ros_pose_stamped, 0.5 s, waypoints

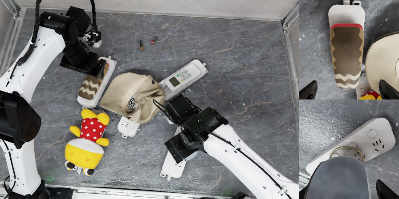R 190 -153 95, -1 0 -100, 60 -80 0, 88. L 415 187 111, -3 -10 -99, -31 -94 10, 94. Camera 60 -44 841, 34 2 -94, 6 -100 0
right_pose: {position: {x: 0.1896, y: -0.1534, z: 0.0948}, orientation: {x: -0.949, y: -0.314, z: 0.003, w: 0.001}}
right_gripper: {position: 0.0875}
left_pose: {position: {x: 0.4150, y: 0.1866, z: 0.1111}, orientation: {x: 0.986, y: -0.159, z: -0.008, w: 0.051}}
left_gripper: {position: 0.0939}

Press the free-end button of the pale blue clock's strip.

right_pose: {position: {x: 0.1892, y: -0.1537, z: 0.0942}, orientation: {x: -0.949, y: -0.315, z: 0.003, w: 0.000}}
right_gripper: {position: 0.0755}
left_pose: {position: {x: 0.4156, y: 0.1865, z: 0.1105}, orientation: {x: 0.985, y: -0.162, z: -0.012, w: 0.050}}
left_gripper: {position: 0.0941}
